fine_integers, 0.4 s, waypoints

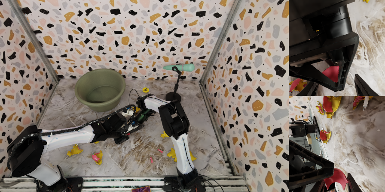R 253 -12 76, -53 68 -51, 38 -35 -86, 36. L 242 2 86, 40 -39 -83, -88 -42 -22, 58. Camera -161 -72 876, 65 -4 -76, -2 -100 3
25251,-1162,7624,-19775,-7762,3442,3592,24202,195,8551,24077,-16247,8777,5773

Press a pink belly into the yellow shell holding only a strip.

25248,-1161,7625,-19773,-7760,3443,0,24516,83,8808,24253,-16089,8887,5798
